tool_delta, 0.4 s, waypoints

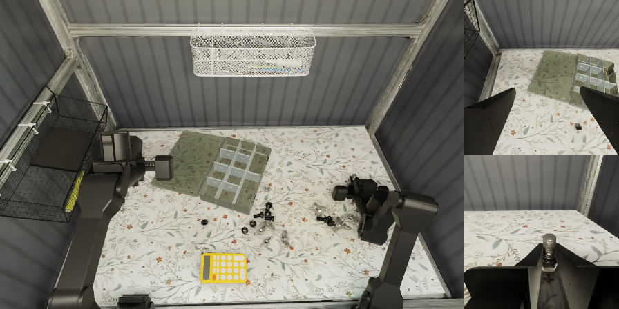R 456 856 582, 0 16 99, 100 0 0, 13. L -242 595 459, 0 65 76, 100 -1 1, 86. Camera 887, 0 77 63, 100 0 0

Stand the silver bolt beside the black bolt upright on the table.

R498500500500500500516 L500500500500500500501
